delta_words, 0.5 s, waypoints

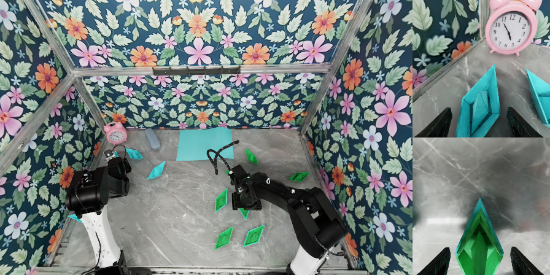R 137 876 352, 1 100 8, 100 -1 -1, 68. L -485 869 581, -51 39 77, 84 2 55, 66. Camera 910, -2 76 65, 100 3 0

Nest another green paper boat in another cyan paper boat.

R right 15 up 52 away 60 tipaway 13 ccw 2 open 1 L down 10 away 2 tipaway 2 ccw 1 close 1
